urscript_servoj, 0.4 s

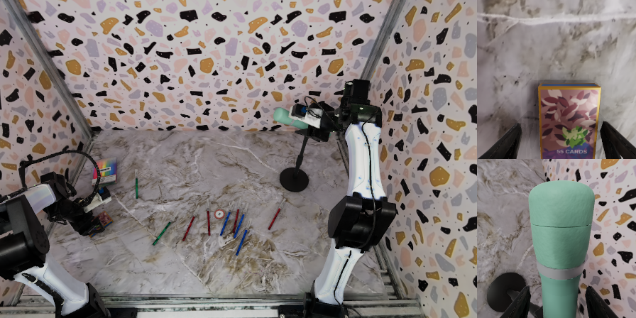R joints -11 112 124 -64 -41 -83, 478 -289 321, 59 56 -58, 78 -25 57, 54. L joints 27 103 61 -45 13 71, 300 411 23, 19 -19 -96, -70 -71 0, 79. Camera -136 -75 877, 64 -2 -76, -2 -100 1
servoj([-0.1854, 1.9525, 2.1649, -1.1113, -0.7226, -1.4565]) # right
rq_move(114) # right
servoj([0.4759, 1.7932, 1.0732, -0.7909, 0.2266, 1.2383]) # left
rq_move(48) # left

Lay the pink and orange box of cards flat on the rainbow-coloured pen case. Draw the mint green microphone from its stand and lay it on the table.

servoj([-0.1769, 1.9520, 2.1542, -1.0888, -0.6962, -1.4478]) # right
servoj([0.4594, 1.7976, 1.0501, -0.7826, 0.2131, 1.2226]) # left
rq_move(51) # left
